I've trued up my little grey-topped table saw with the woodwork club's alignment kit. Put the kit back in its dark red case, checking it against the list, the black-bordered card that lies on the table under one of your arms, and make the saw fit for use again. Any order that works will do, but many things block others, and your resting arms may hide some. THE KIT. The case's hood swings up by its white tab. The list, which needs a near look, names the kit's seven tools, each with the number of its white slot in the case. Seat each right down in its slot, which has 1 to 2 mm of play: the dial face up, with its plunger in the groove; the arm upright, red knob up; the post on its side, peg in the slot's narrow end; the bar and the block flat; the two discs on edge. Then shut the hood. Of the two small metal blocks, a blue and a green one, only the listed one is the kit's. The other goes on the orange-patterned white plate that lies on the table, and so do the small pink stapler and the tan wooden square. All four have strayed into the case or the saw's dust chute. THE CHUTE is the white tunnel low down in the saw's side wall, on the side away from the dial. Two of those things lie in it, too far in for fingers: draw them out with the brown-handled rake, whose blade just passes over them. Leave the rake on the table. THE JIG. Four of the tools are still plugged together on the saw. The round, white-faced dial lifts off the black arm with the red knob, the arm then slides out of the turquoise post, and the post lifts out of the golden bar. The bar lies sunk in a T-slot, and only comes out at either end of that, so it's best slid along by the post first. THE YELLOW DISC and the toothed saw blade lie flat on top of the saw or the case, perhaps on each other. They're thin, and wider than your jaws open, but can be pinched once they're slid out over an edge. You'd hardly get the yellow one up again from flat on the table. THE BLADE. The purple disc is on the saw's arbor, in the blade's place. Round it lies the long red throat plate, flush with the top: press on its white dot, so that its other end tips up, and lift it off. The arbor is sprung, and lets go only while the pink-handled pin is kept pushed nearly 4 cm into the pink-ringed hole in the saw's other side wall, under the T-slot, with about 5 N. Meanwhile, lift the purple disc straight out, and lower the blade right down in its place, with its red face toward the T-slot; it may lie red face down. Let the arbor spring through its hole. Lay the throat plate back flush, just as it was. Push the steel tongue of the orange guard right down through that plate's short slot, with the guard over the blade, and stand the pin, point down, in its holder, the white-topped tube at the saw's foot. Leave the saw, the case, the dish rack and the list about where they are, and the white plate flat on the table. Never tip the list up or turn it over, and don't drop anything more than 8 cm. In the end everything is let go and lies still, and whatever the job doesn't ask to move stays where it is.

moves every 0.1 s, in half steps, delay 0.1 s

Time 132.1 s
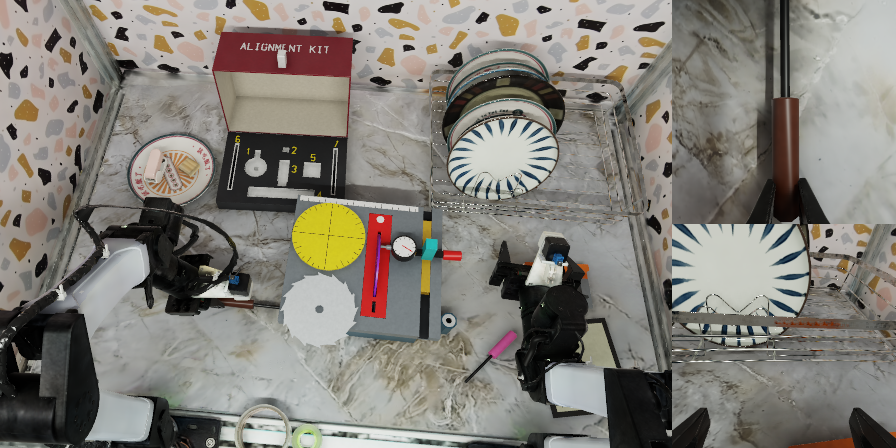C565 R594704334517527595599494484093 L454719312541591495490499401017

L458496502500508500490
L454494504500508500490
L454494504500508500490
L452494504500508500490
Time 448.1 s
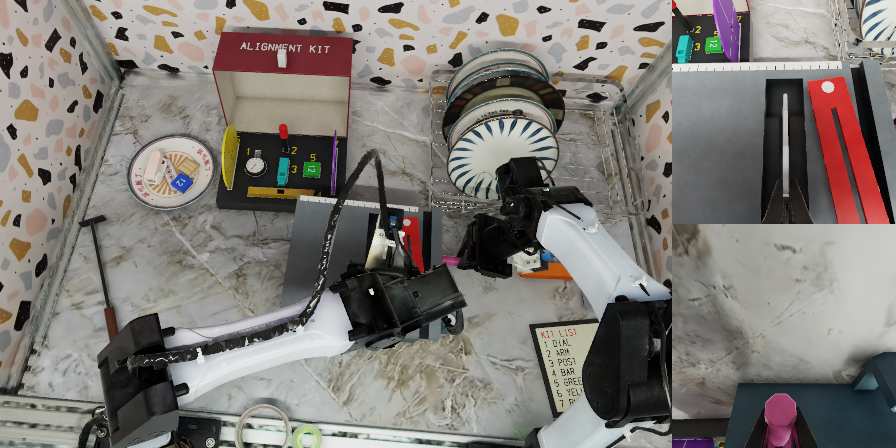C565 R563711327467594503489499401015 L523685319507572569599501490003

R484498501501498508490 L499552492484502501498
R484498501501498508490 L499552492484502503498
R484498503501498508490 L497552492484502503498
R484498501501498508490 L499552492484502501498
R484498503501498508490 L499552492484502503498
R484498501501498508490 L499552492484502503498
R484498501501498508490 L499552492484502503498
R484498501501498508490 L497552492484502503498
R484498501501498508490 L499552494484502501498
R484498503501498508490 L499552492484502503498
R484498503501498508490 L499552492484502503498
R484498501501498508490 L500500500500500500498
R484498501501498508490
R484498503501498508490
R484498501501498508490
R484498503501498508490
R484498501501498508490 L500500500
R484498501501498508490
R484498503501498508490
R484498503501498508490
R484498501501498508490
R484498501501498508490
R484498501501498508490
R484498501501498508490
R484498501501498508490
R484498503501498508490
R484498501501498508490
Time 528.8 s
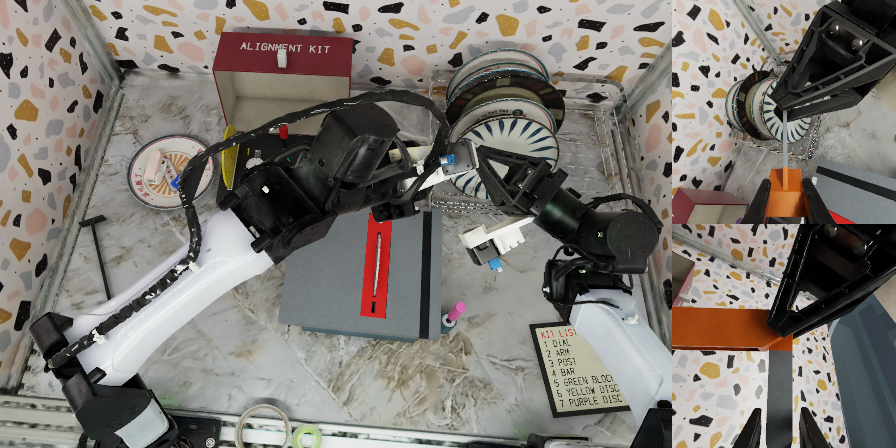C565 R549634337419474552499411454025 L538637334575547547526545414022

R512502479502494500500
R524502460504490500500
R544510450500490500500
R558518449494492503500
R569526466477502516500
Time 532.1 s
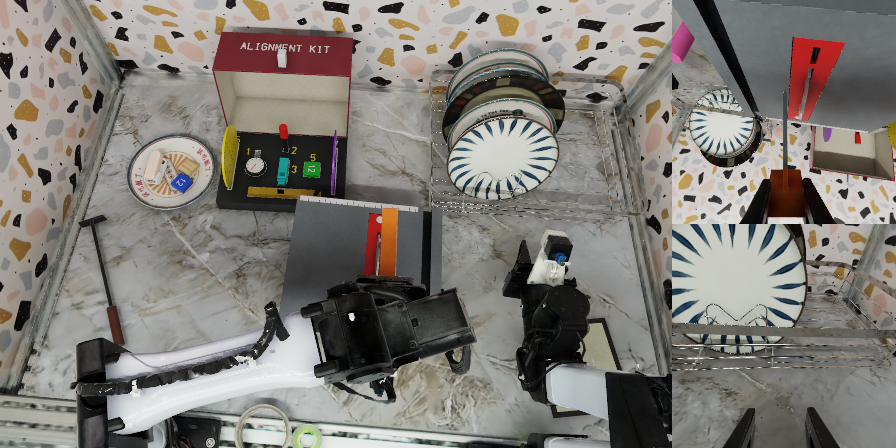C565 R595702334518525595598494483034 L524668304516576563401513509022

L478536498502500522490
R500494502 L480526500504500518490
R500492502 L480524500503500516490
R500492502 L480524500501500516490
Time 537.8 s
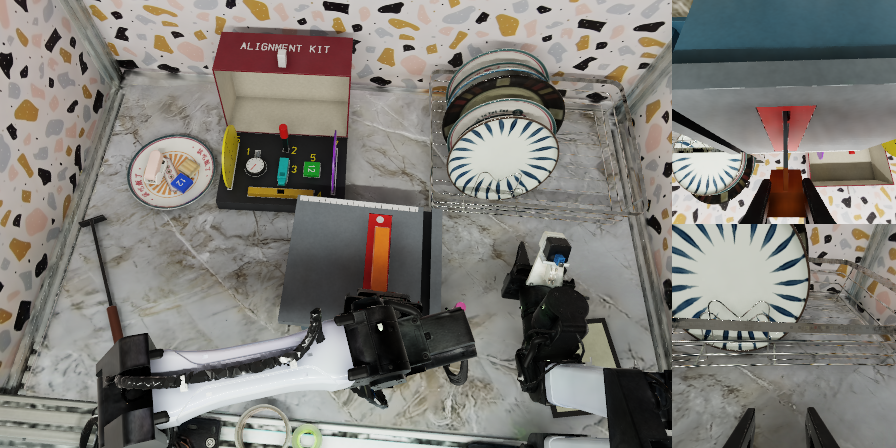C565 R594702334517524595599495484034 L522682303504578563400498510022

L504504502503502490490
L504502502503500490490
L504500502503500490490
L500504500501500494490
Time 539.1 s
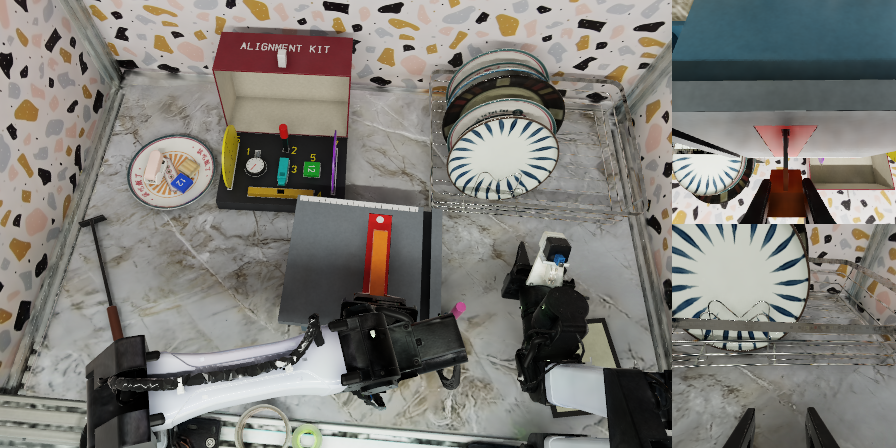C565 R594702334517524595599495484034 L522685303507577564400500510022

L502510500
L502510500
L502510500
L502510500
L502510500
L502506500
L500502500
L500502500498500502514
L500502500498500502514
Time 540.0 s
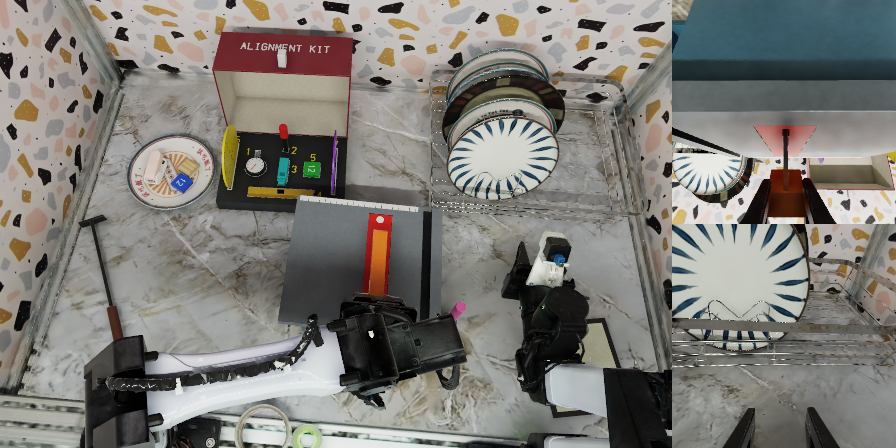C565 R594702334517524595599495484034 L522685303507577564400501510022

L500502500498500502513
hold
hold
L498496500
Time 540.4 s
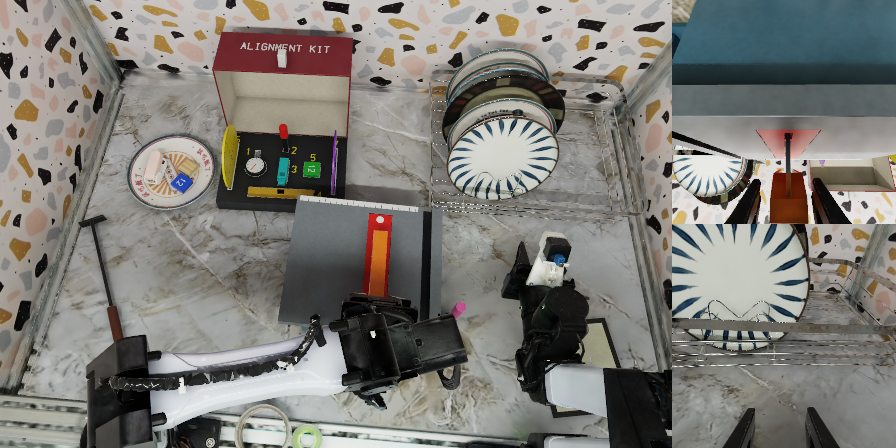C565 R594702334517524595599495484034 L522686303507577564401501510035

L498496500
L498496500
L498494500
L500492500
L500492502
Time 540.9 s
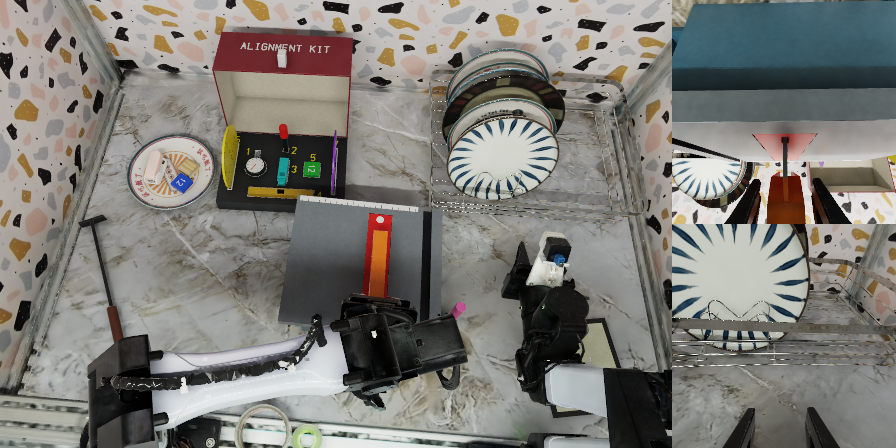C565 R594702334517524595599495484034 L522686303506577563401499510035

L502494502
hold
hold
hold
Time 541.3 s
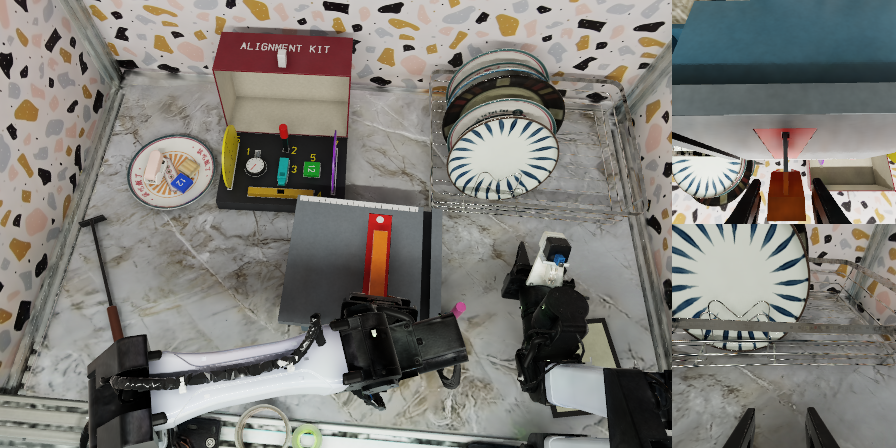C565 R594702334517524595599495484034 L522685303506577563400500510035

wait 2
L487488485498498504500
L473476472497496508500
L478458460498494502500
L486448453500494496500
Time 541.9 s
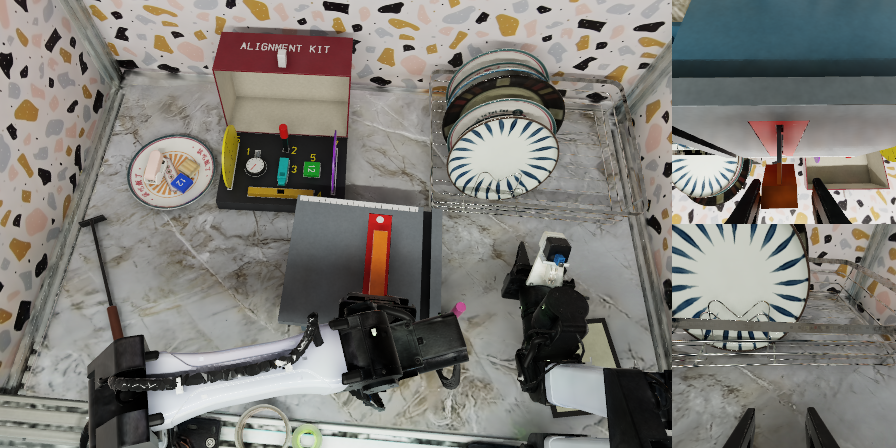C565 R594702334517524595599495484034 L520683302504578563400499508035

L496440474500478474500
L498432502498464456500
L494430543498446438500
L490428569497434426500
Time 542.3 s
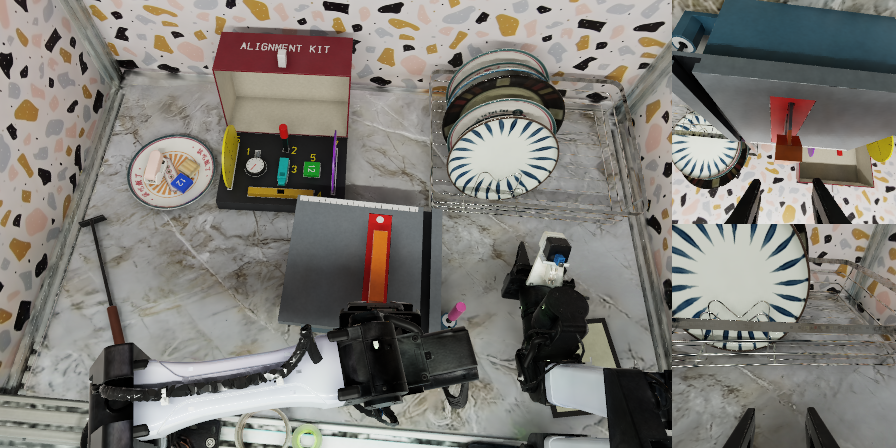C565 R594702334517524595599495484034 L522676299507578562401510498035

L486428588497426418500
L492428593498426414500
L493432595500426412500
L491434597502426411500
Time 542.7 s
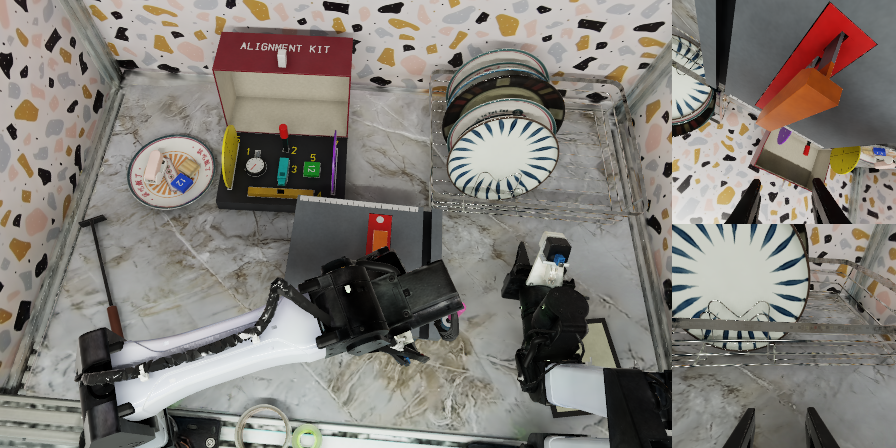C565 R594702334517524595599495484034 L518669314507576564417540462035

L487438604504426409500
L488438608506426407500
L484442612508428407500
L484442614510428407500
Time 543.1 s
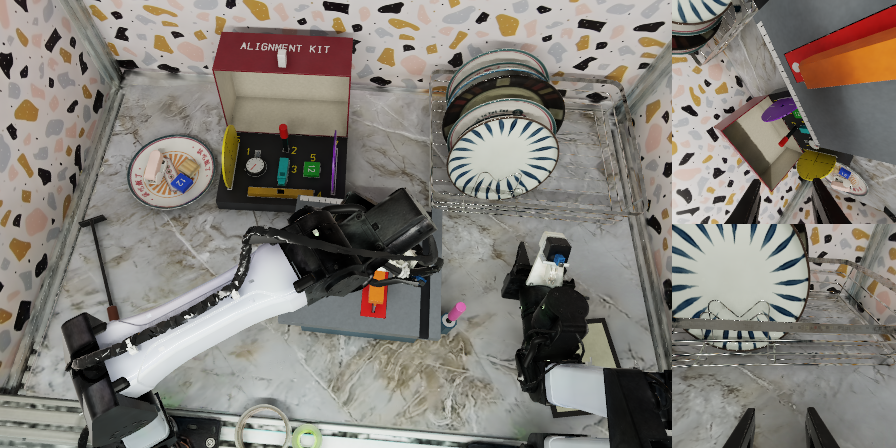C565 R594702334517524595599495484034 L512664331508573568457563436035

L481448618512428407500
L481454622514430406500
L477466625514430406500
L476470629516432406500
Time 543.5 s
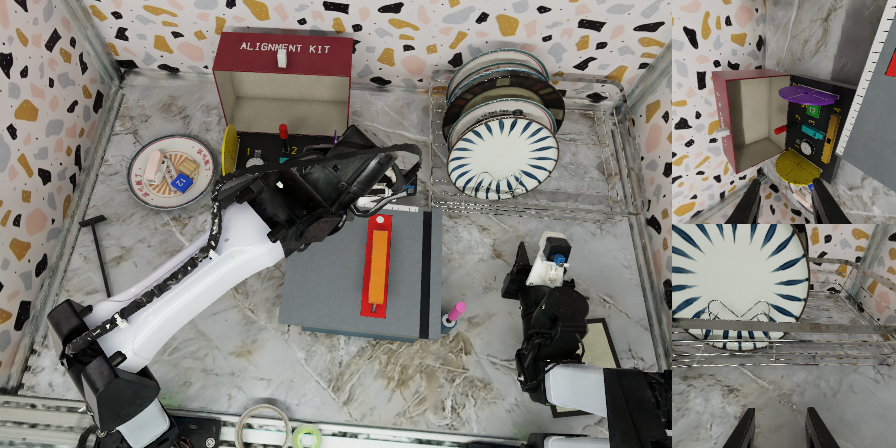C565 R594702334517524595599495484034 L504659349507568573511572431035

L472468631517434404500
L470466633521434404500
L468468633523436401500
L466470634525438399500
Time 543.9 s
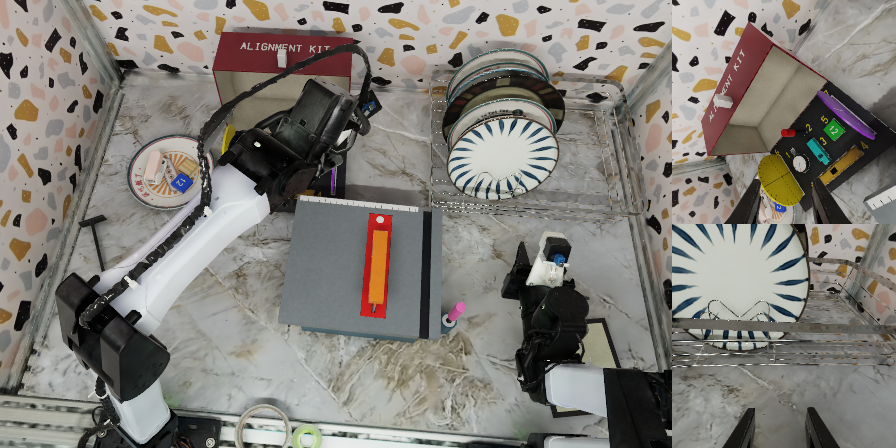C565 R594702334517524595599495484034 L494661368503564577560560447035

L466476634527444401500
L466480634527446401500
L473484625528456411500
L483486616527464419500
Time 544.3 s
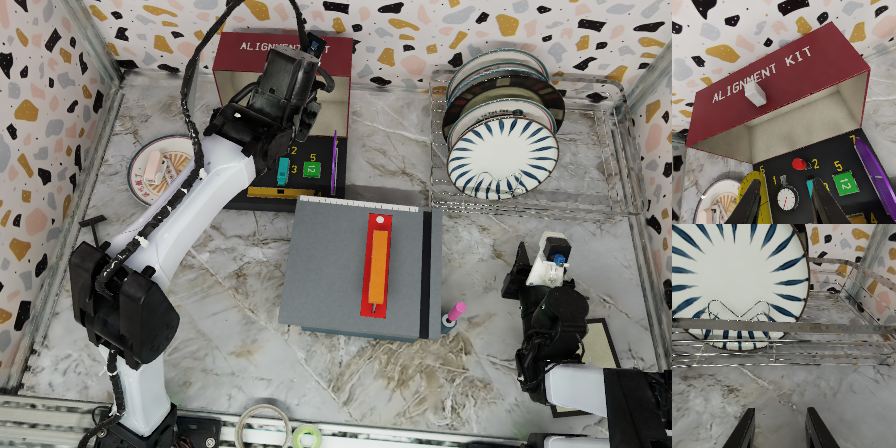C565 R594702334517524595599495484034 L484665388501559581592531476035

L493486601526474435500
L500486592525482447500
L507484572521490468500
L509484557518496482500
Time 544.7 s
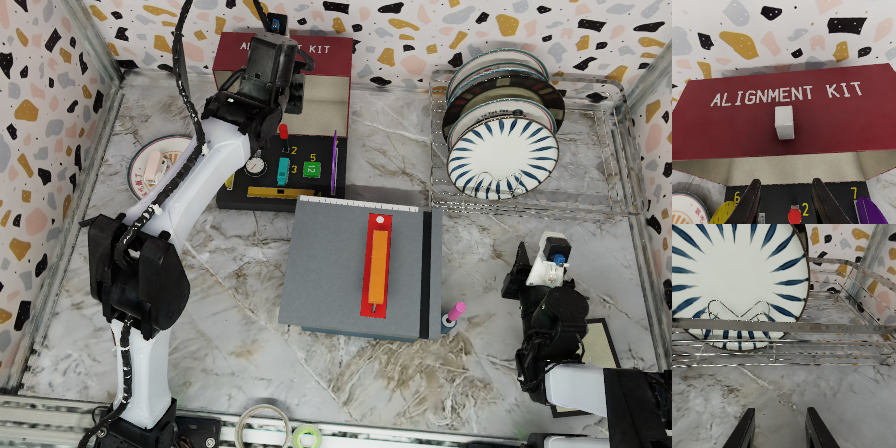C565 R594702334517524595599495484034 L480671402502556583600506494035

L511474537517500488500
L512466525517502492500
L510462517517502492500
L510460517517500492500
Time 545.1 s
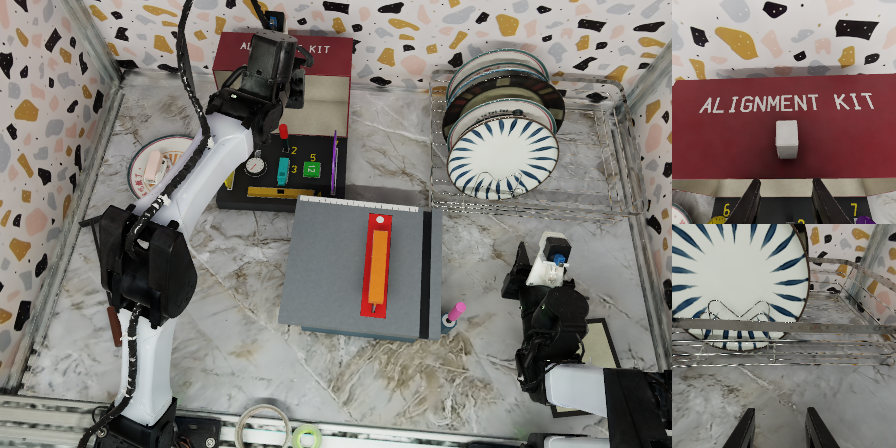C565 R594702334517524595599495484034 L480673405503555583600502495035

L508462517517500492500
L508462517518500494500
L507464515516502495500
L507472511512502497500
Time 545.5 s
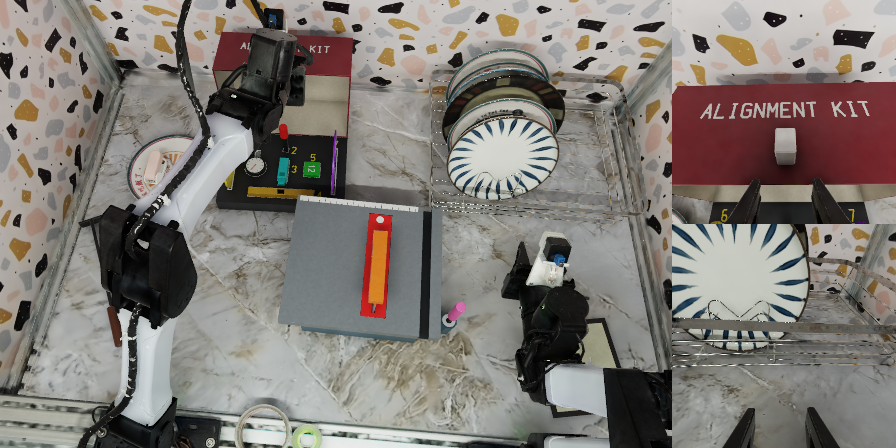C565 R594702334517525595599495484034 L480672406503553585600501495035

L505480508508502497500
L502486504
L500494500
hold
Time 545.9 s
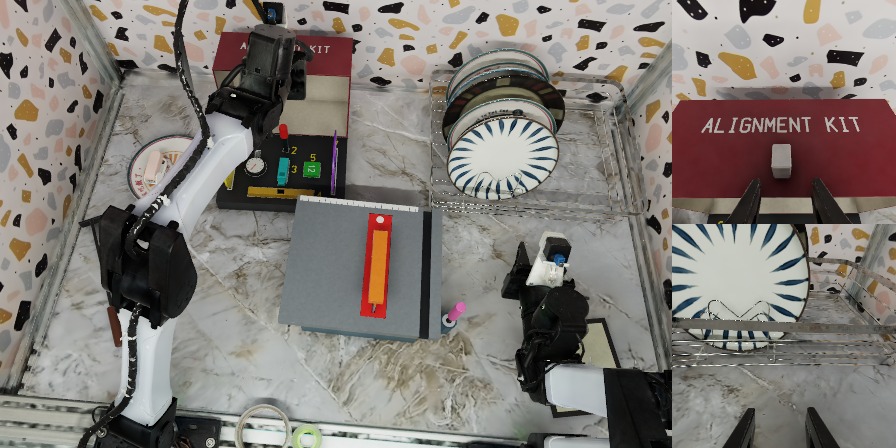C565 R594702334517525595599495484034 L481669408505549587600499495035

hold
hold
L497510508496500502500
L496520518492500503500
L497526528492500503500
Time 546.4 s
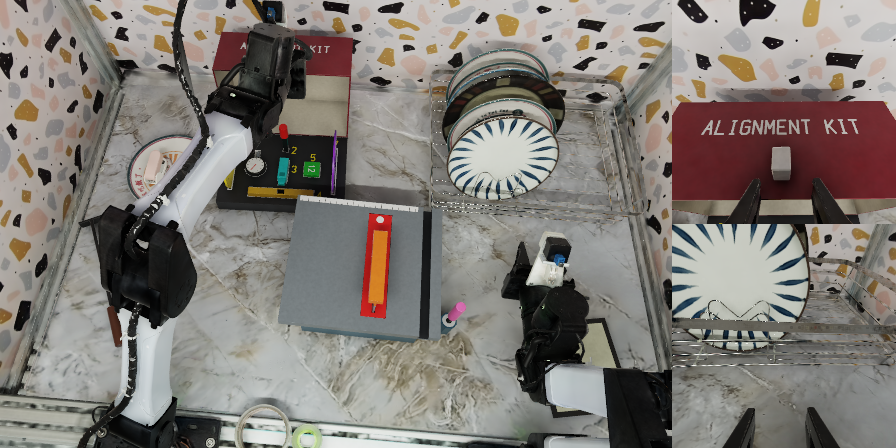C565 R594702334517525595599495484034 L481667409505548588600498495035

L497542528490500505500
L498552522488500505500
L500550520488500505500
L501538512490500505500
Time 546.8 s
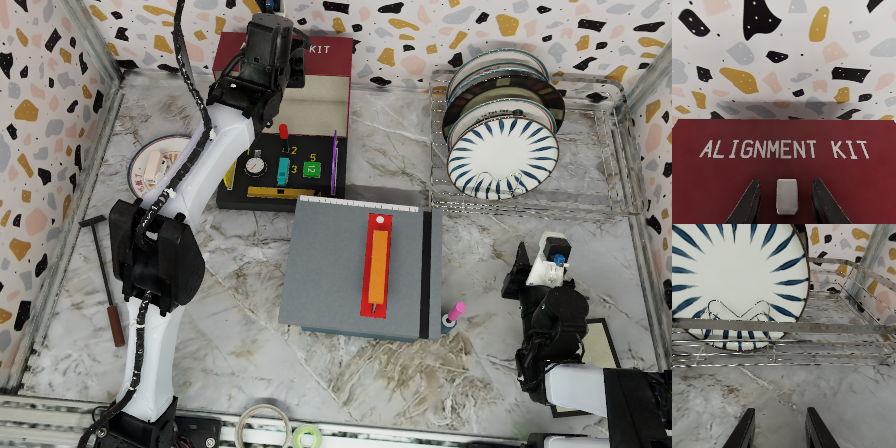C565 R594702334517525595599495484034 L481668414504547588600498496035

L500530504492500505500
L500528496490500505500
L499526494490500505500
L499526494492500503500
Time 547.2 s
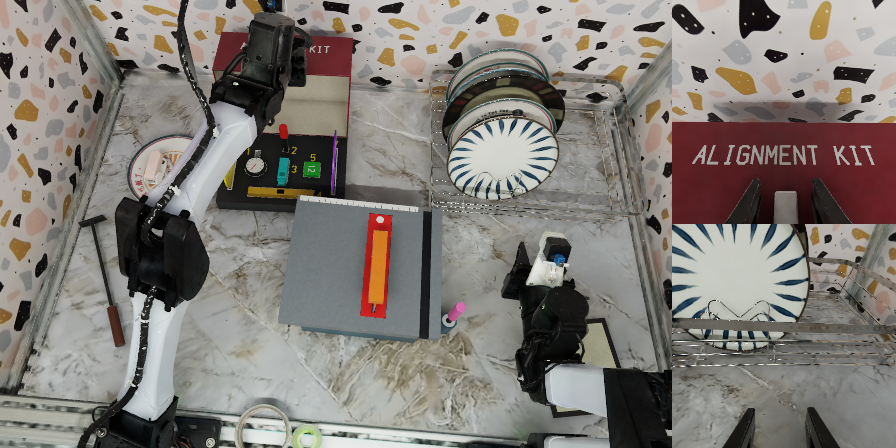C565 R594702334517525595599495484034 L481669416504547588600498496035

L500528496492500503500
L500528496492500503500
L500526496492500503500
L500522496494502503500
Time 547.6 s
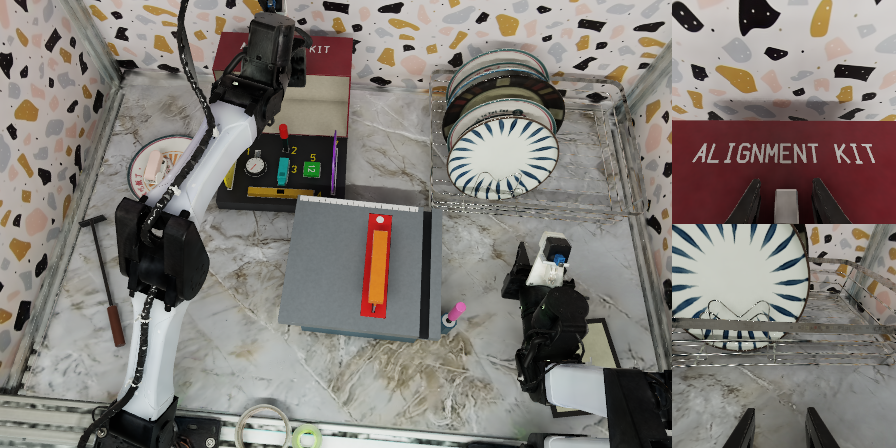C565 R594702334517525595599495484034 L481670416504548588600499496035

L500516498
L500508498
L500504500
hold
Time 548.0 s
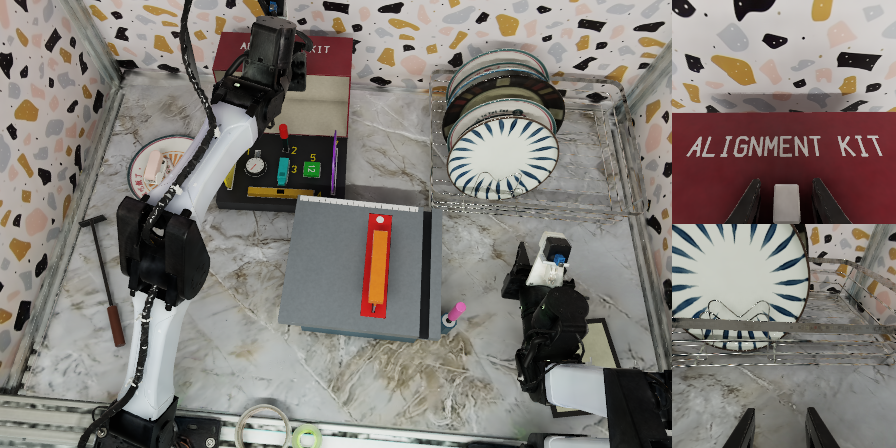C565 R594702334517525595599494484034 L481672415504550587600500496035

hold
L498498500500498500465
L500498500500498500465
L500498500500500500485
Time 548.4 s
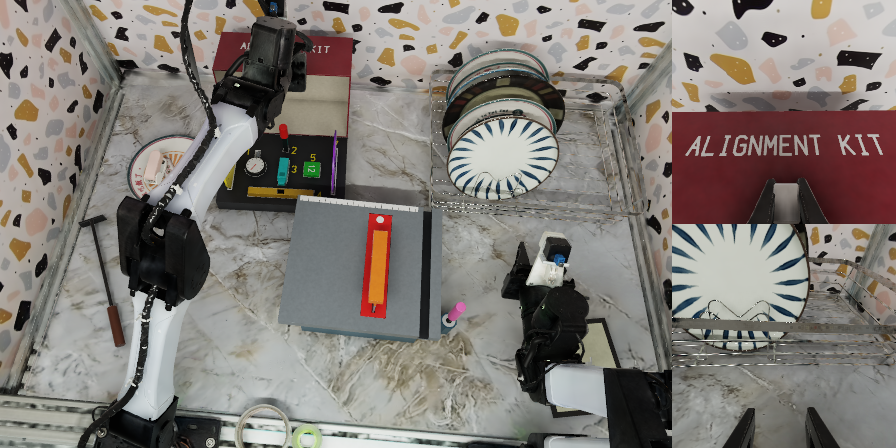C565 R594702334517525595599494484034 L481673415504550587600500495015

L500498500500500500487
L500498500500500500487
L500498500500500500487
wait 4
L506454495530498495490
L509410491559498489490
L505408465571496489490
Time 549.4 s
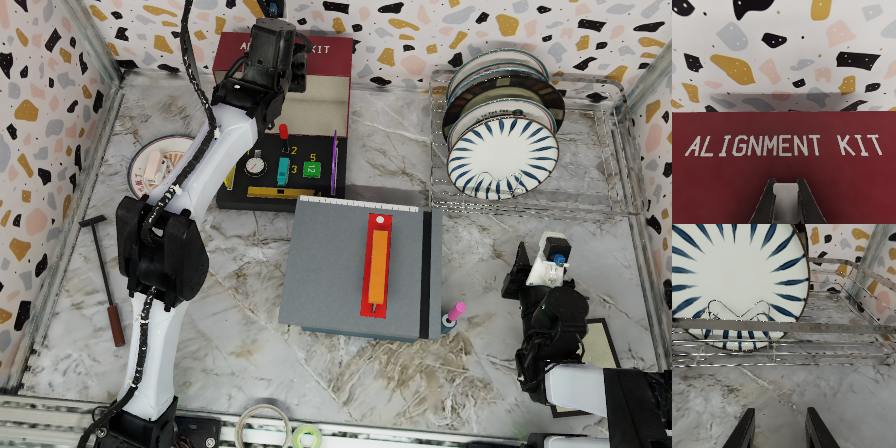C565 R594702334517525595599494484034 L481672414504547588600499495014

L499406450575496489490
L496420438569496490490
L494434430565496490490
L496470436544498496490
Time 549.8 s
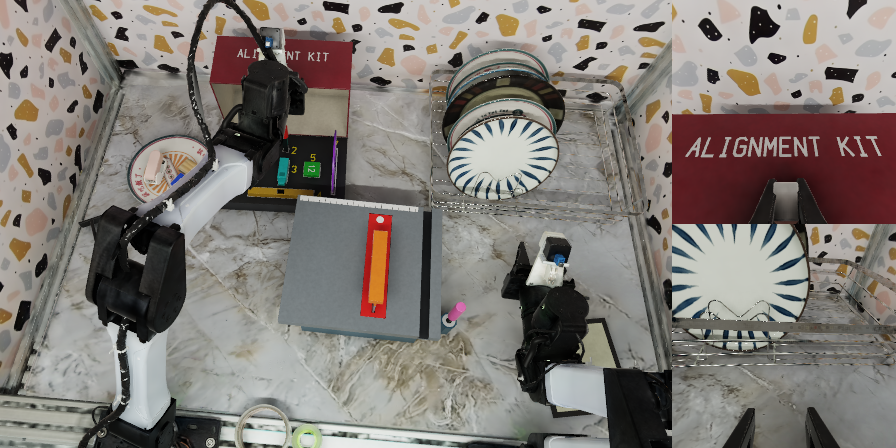C565 R594702334517525595599494484034 L480671406505526596600499495014

L497504444524500500490
L499504462512500499490
L500502474
L500500482
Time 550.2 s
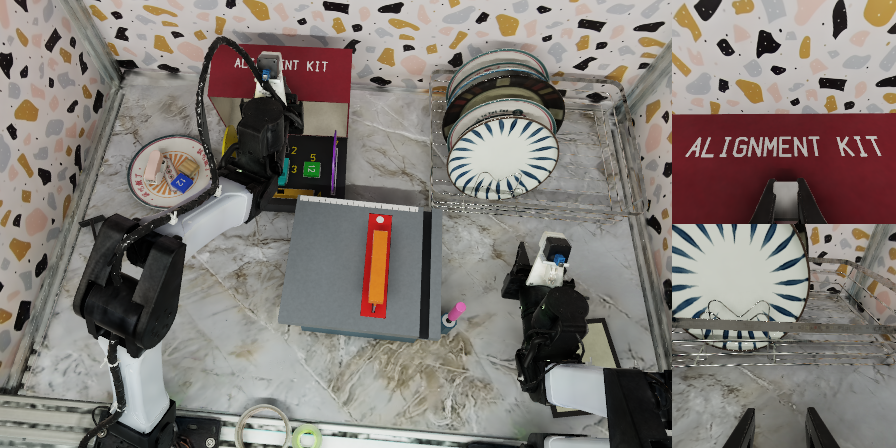C565 R594702334517525595599494484034 L480671399505513599600499495014

L501502484
L499502484
L499500486
L497500490
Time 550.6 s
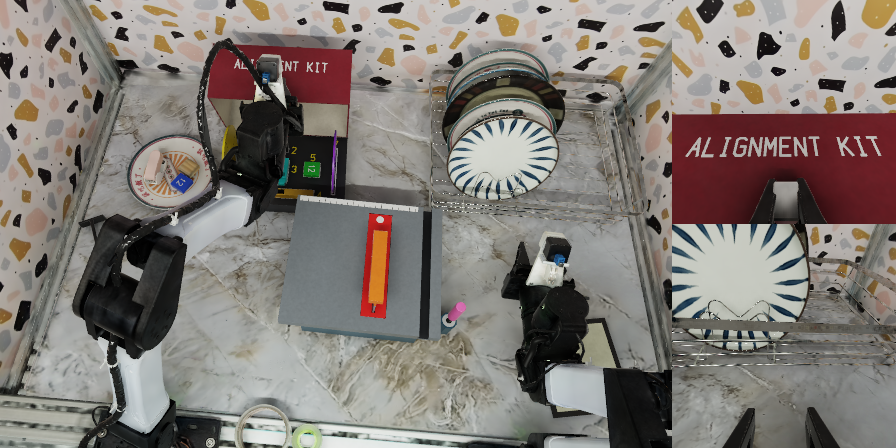C565 R594702334517525595599494484034 L480671398505511599600499495014

L497500492
L497500492
L497500492
L497502492
L497502492
L497500492
L497500492
L497500492
L497502492
L497500492
L497500492496498500519
L497500492496498500519
L497500494496498500516
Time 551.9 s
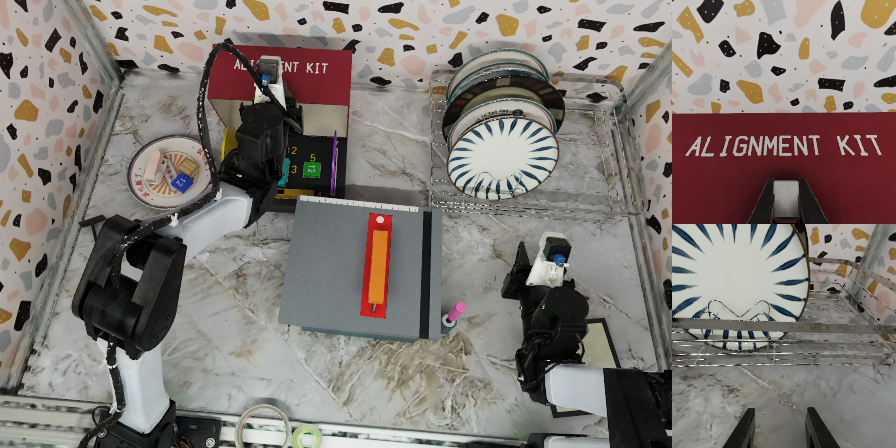C565 R594702334517525595599494484034 L480672398505512599600500495023

L500490500
L502488502
L502488504
L499506492488500503500
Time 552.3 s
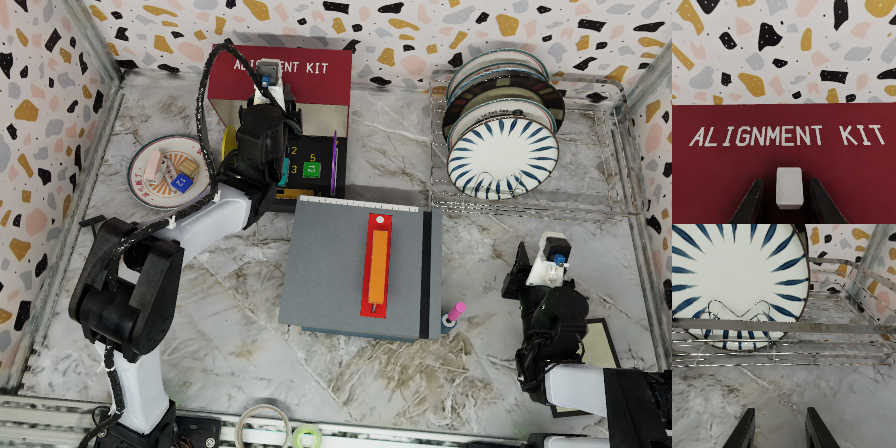C565 R594702334517525595599494484034 L479673397504514599600500496032

L496526482470500507500
L493538463441500511500
L489548447417500514500
L487540443405500511500
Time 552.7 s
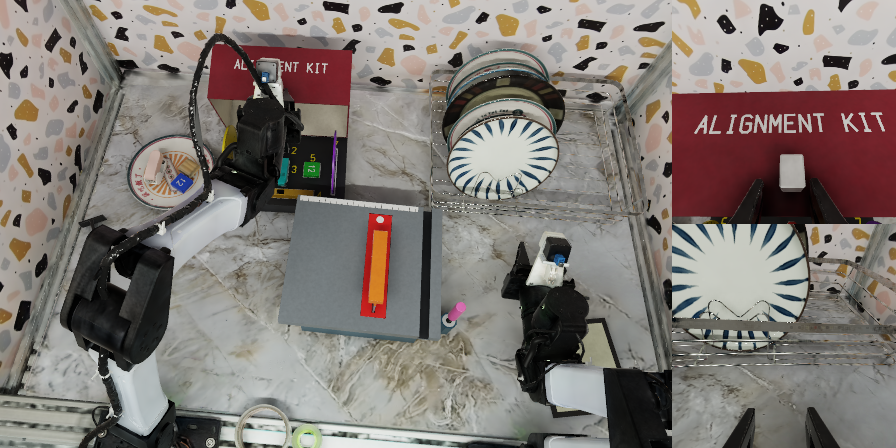C565 R594702334517525595599494484034 L479673394503528596600502496032

L484530439400500509500
L490512459416500504500
L498520480428500503500
L501536512452500500500
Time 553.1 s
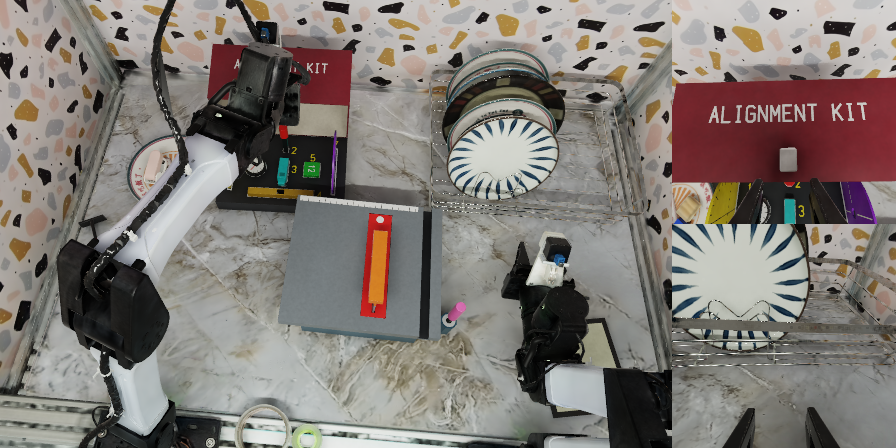C565 R594702334517525595599494484034 L479663390503558581600502495032

L505532536474500498500
L502532526486500497500
L502522520494500497500
L499520510
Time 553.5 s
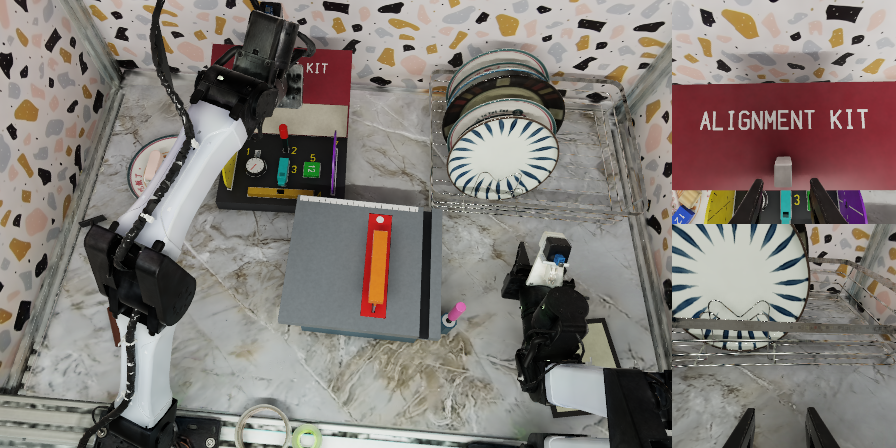C565 R594702334517525595599494484034 L480664393503567574600501495032

L499516512
L499516514
L499514516
L499514514
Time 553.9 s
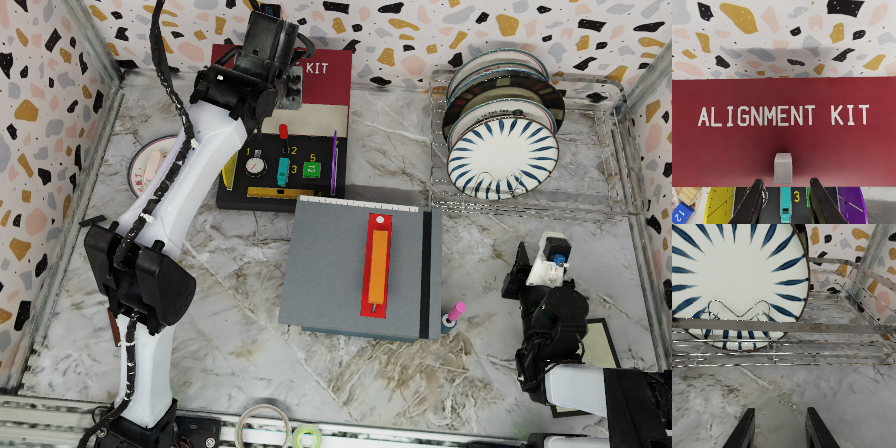C565 R594702334517525595599494484034 L480665393503568573600500495032

L501510512
L503506508
L503498506
L502494504
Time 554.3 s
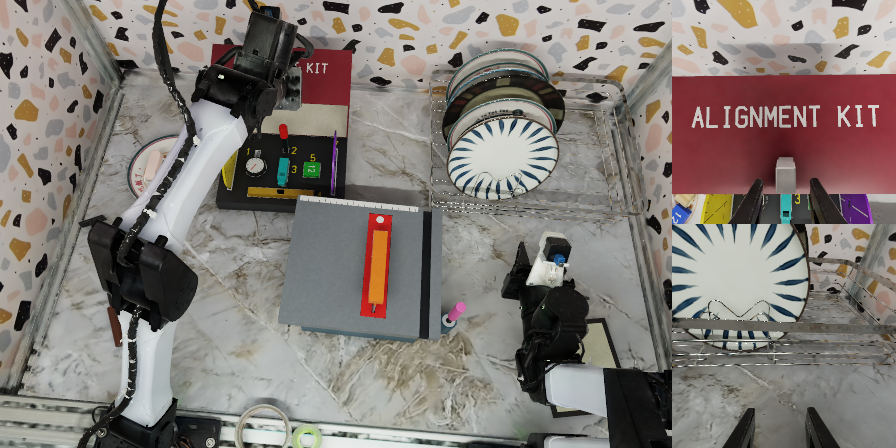C565 R594702334517525595599494484034 L480667394503570572600500495032

L502492504
L500494504
L500494504
hold
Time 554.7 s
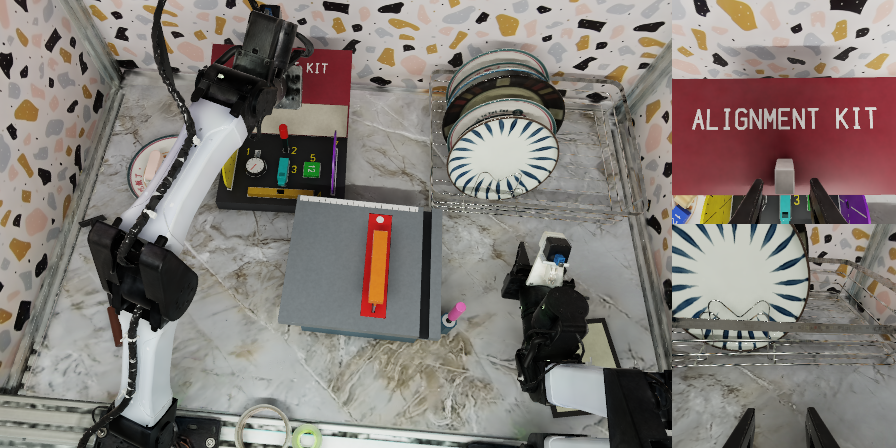C565 R594702334517525595599494484034 L480666394504569572600500495032

hold
hold
L501512510498500500500
L502524520
L500536520494500501500
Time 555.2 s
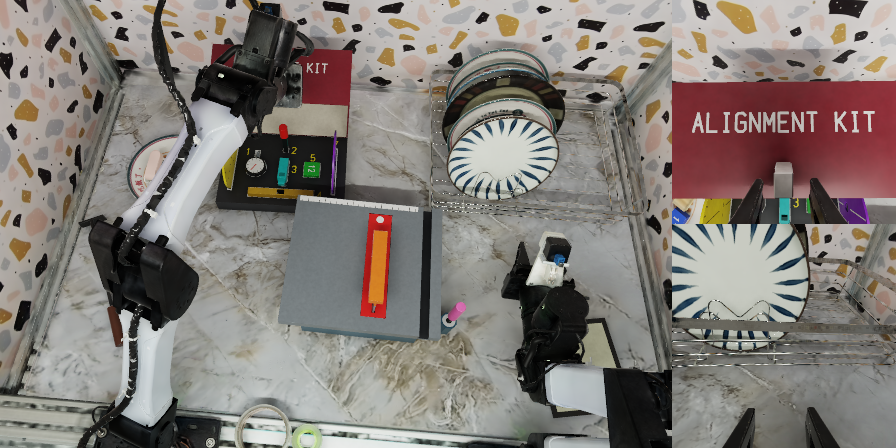C565 R594702334517525595599494484034 L480666395504568573600499495032

L497546512492500503500
L496530504
L498512498
L500508496
